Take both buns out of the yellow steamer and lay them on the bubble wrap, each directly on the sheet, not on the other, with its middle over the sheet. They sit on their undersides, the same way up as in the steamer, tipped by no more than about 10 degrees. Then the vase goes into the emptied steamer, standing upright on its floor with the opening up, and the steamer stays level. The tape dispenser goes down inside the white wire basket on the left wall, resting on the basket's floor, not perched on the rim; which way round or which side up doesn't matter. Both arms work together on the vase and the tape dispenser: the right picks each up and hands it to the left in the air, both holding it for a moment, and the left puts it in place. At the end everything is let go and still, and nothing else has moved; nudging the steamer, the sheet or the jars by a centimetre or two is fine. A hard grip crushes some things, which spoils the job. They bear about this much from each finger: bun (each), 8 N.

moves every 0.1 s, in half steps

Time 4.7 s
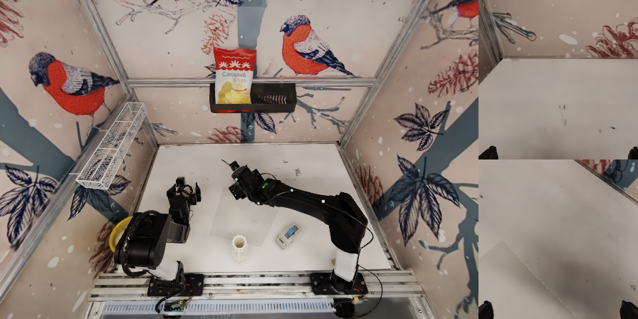C550 R509686372482565574584471545090 L441693377486523596599507513091

R505500488500494504500 L496498498498500504500
R512502475499486506500 L492494497495500508500
R525500444499470514500 L481486490488502521500
R532474425502456526500 L468476483483502534500
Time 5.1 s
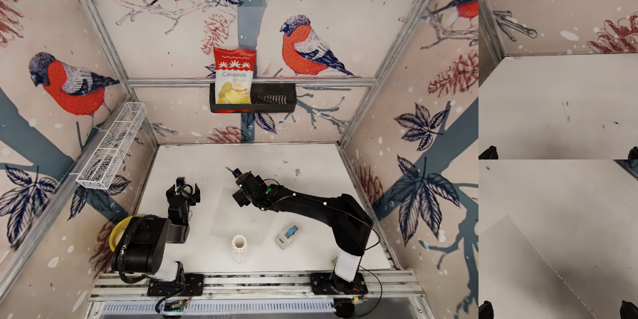C550 R514694365478569568580473554090 L439692376485526595598513512091

R536452401503438540500 L453476472472504549500
R528444387504426550500 L447484462459508560500
R517450370505416554500 L439498449446512567500
R504460357505410554500 L438510435434516572500
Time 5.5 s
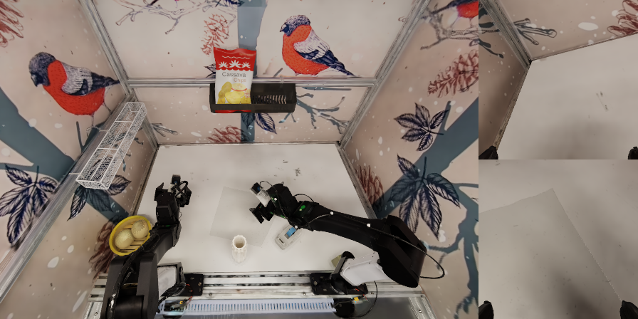C550 R525693347446564554564489576090 L429686370476532592591540510091

R487464347503404554500 L439528419422520571500
R478464339503402554500 L440538405412526570500
R472462340502406550500 L438544389403532563500
R470464342502410548500 L439542377395538557500
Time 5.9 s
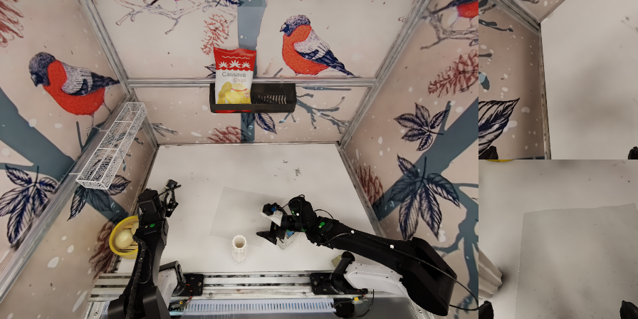C550 R526694326417551522528503596090 L415688356466555577572568484091

R474464364504424544500 L443542370391548544500
R480466383503434538500 L448538368388554530500
R484466411505450532500 L453540378397558511495
R486464435506462528500 L462536391405560496495
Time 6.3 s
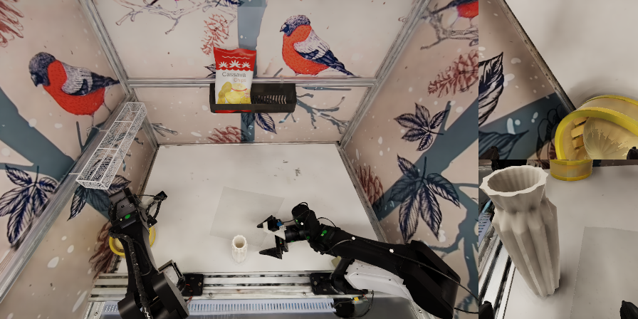C550 R523694312408538497499507600090 L401691337465581548555559441088

R490468459506476520500 L472538412424556484500
R494474472505484514500 L478530430440552479500
R496478482505490510500 L492516453462542479500
R497482486505492510500 L497508470476532482500
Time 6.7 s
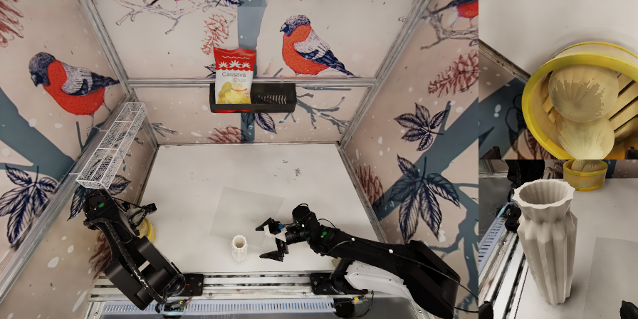C550 R522693309406534492494506600090 L394696326479594526545533417086

R499484488505492508500 L511504483489522485500
R499486488505492508500 L515498491495514488500
R499488490503494506500 L516496495497508492500
R499492494 L512494499499506492500
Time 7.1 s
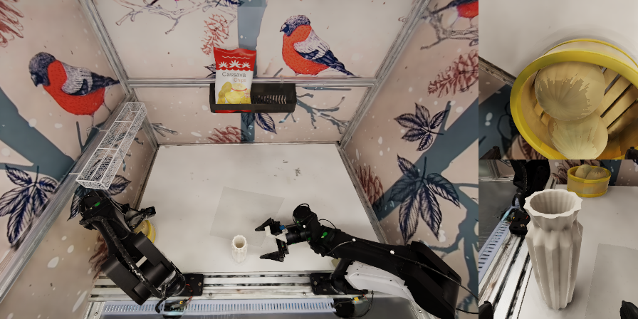C550 R522691308406531490491504599090 L394697324483596523540528413086

R500498496 L510494499501504494500
L508492501501502494500
L506494499
L504496500
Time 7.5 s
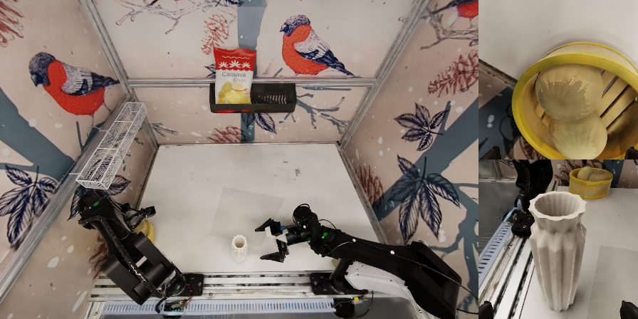C550 R522691308406531489490504599090 L395696325485596524539528412086

hold
hold
hold
hold
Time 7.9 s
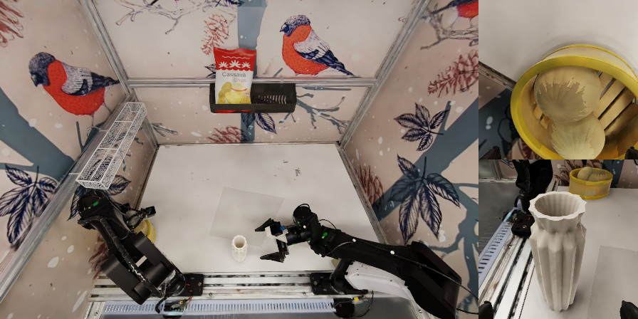C550 R522691308406531489490504599090 L396696324486596524540527412086

hold
L498510502497494494500
L498518504495490488500
L497536508492480475500
L497548512491470467500
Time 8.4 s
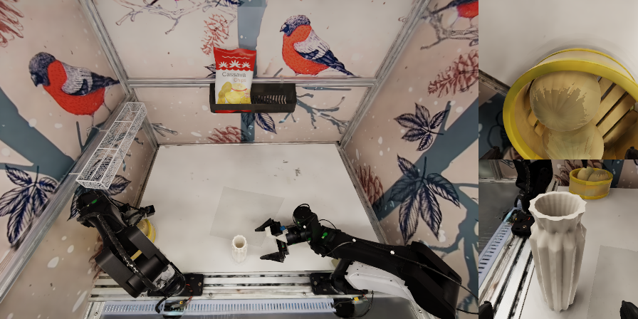C550 R522691308406531489490504599090 L395700325492598520545521413086

L501564514489468467500
L505574516491472471500
L507568515494480482500
L507562515497488490500
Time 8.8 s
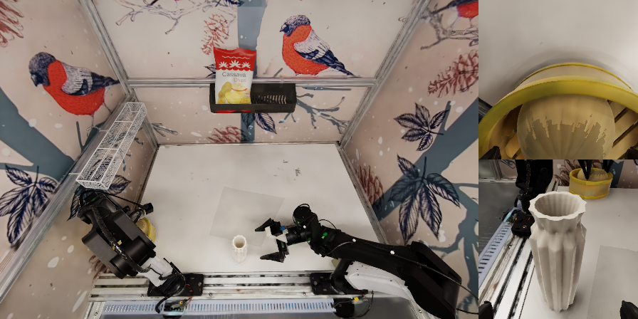C550 R522691308406531489490504599090 L395710327504599514558509419086

L511550511498492496500
L511540507498496496500
L508526505
L508518501
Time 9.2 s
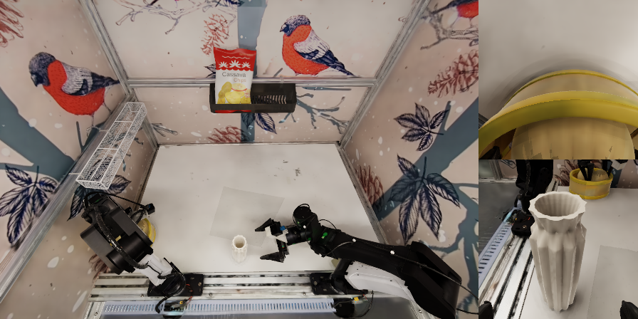C550 R522691308406531489490504599090 L395715328504599514559508420086

L512512499
L512512497
L512512497498498498480
L512512497498498498480
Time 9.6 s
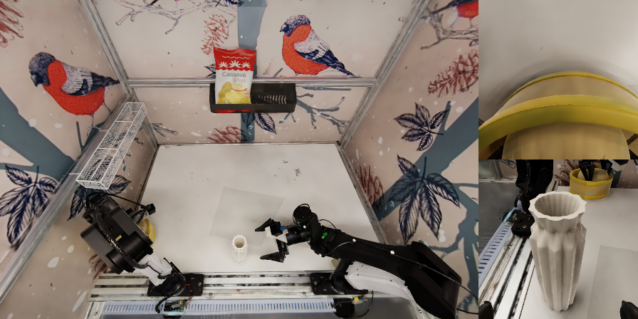C550 R522691308406531489490504599090 L395716328505599513560508420073

L508508499500500498489
L504504500
L504486500504500502500
L504468500508500505500
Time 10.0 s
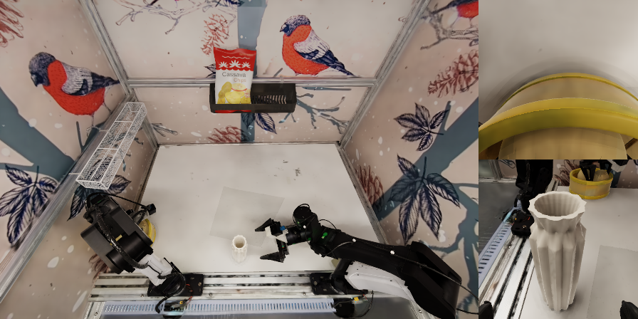C550 R522691308406531489490504599090 L396716328505599514560508421067

L504434500519500514500
L502404502532500523500
L502404504532502523500
L502424502528502520500
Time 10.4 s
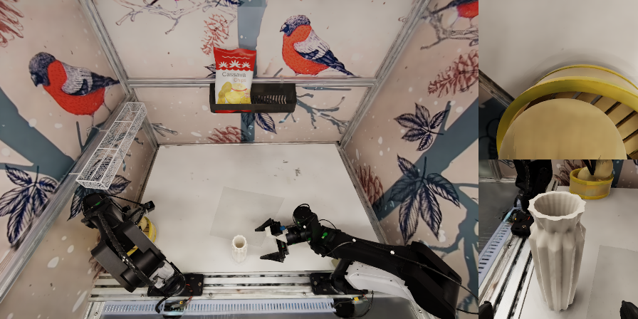C550 R522691308406531489490504599090 L395704330493596527558526423067

L502464498515502509500
L503486494506502503500
L500492496
L498492498
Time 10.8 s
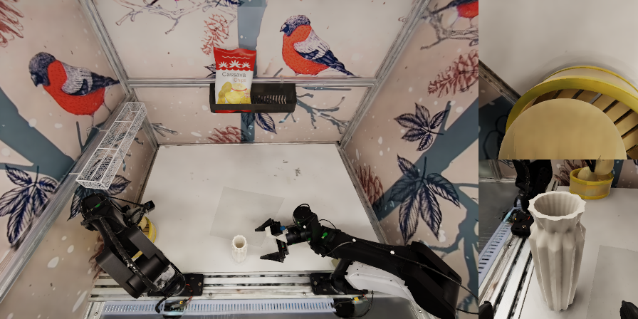C550 R522691308406531489490504599090 L396702330492595530558529424067

L498490498
L498490498
L498490498
L498492498
hold
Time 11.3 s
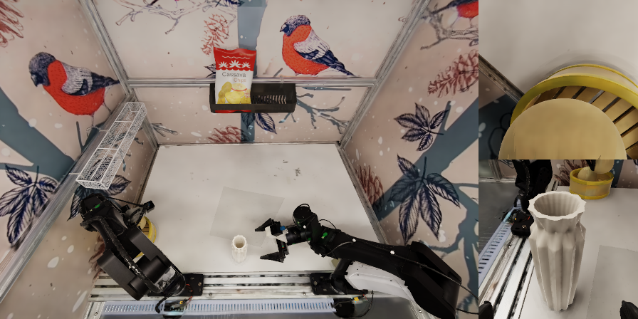C550 R522691308406531489490504599090 L396701330491594532557531424067

hold
hold
hold
L516500499
L532500499
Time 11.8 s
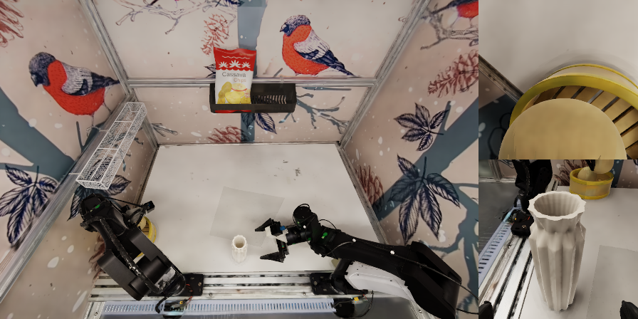C550 R522691308406531489490504599090 L396701329491594532557531424067

L570500502
L601496503
L631500507496494496500
L643502506492490495500
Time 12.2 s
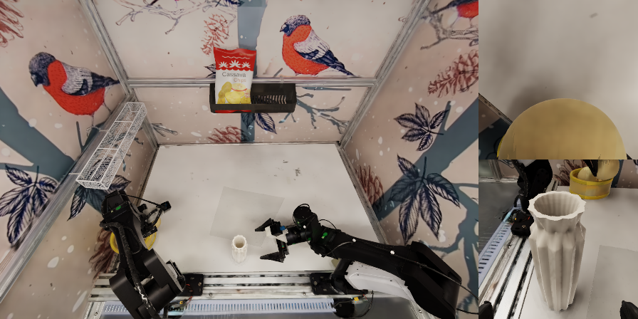C550 R522691308406531489490504599090 L415700331494594534551532420067

L650510511485484493500
L648514511483478493500
L642516516481474494500
L634516518482468496500
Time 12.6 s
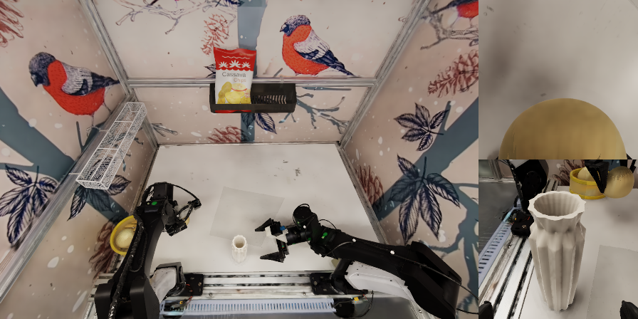C550 R522691308406531489490504599090 L444702333500597526547523415067

L633516527482468496500
L636506540488468495500
L637498552495470494500
L639498556497472494500
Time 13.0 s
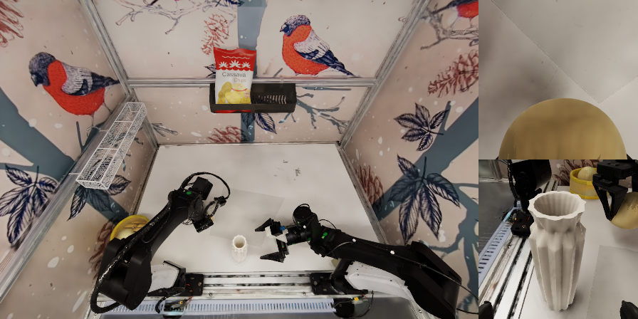C550 R522691308406531489490504599090 L468705335502599513551511414067

L627512553499474494500
L615524550499476494500
L580548539502480496500
L555564533504484498500
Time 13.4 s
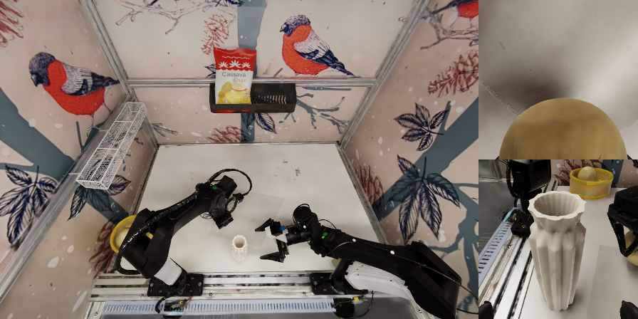C550 R522691308406531489490504599090 L485711339503600509556506417067

L531566529508488497500
L518568523508492497500
L510554517508494499500
L512540519508496499500
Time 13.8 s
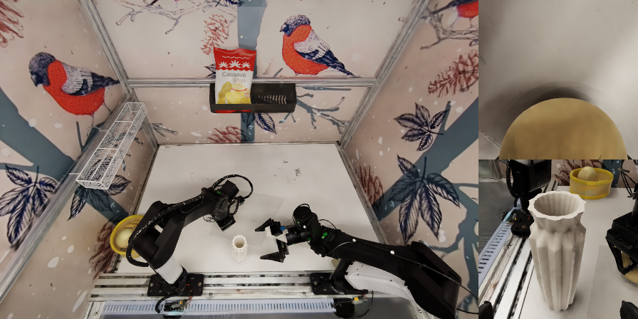C550 R522691308406531489490504599090 L486720340503600509559506419067

L512522519508496499500
L510514517506498499500
L505510512
L503510508
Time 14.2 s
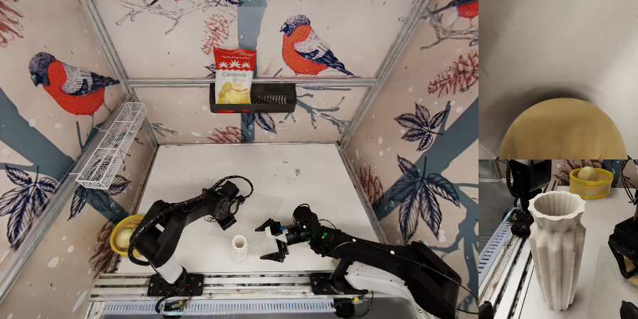C550 R522691308406531489490504599090 L487721341505599511559506420067

L503510506
L503510506
L501510506
L501506506
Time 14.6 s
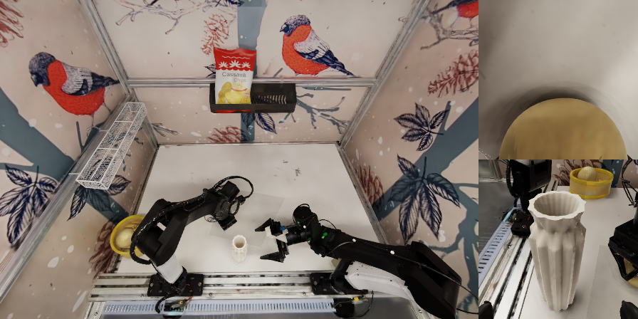C550 R522691308406531489490504599090 L487722341504599511560506420067

L501502506
L500500504
L500500504
L500500504
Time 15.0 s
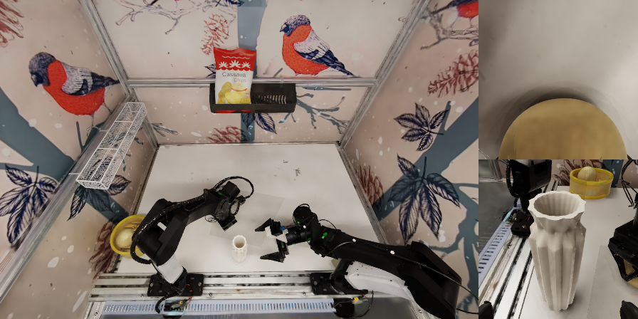C550 R522691308406531489490504599090 L487722341504599511560507420067

hold
hold
hold
L500498502500500502520
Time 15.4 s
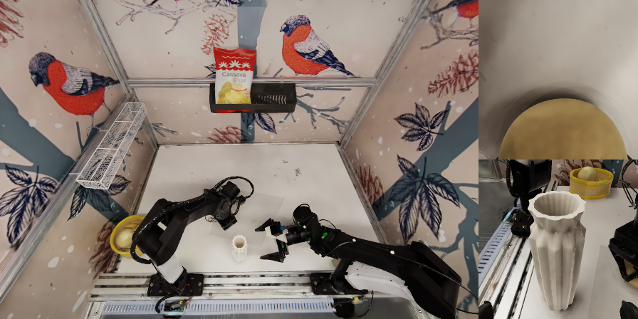C550 R522691308406531489490504599090 L487722342504599512560507420071

L500498500500500502520
L500498500500500500512
L500494498
L500480498
L500464498
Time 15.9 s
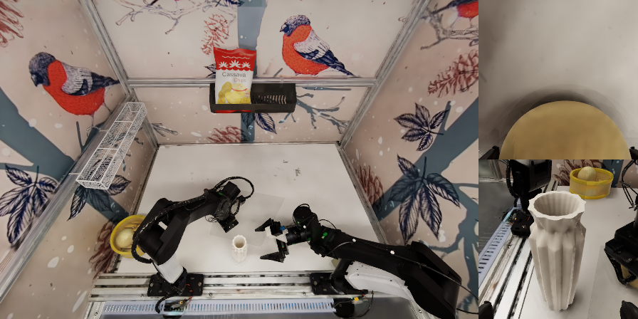C550 R522691308406531489490504599090 L487723342503599511560507420087

L500428500
L502392502
L488380497502500500500
L471388484500500504500
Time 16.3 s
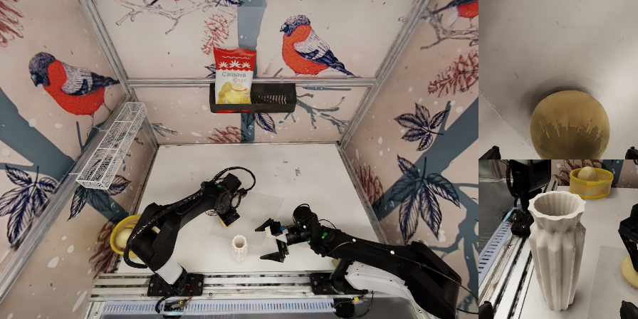C550 R522691308406531489490504599090 L489709344505599515560509420087

L428428462495500512500
L393458451494500519500
L357478444496500522500
L336490438496502526500
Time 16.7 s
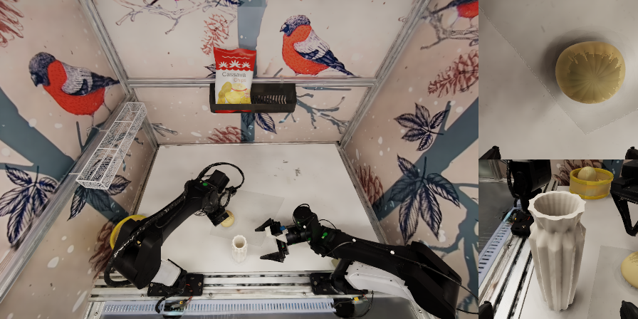C550 R522691308406531489490504599090 L474701340499599515562513423087

L328494435496504528500
L330494438496506528500
L334496438496510528500
L336496438496512528500
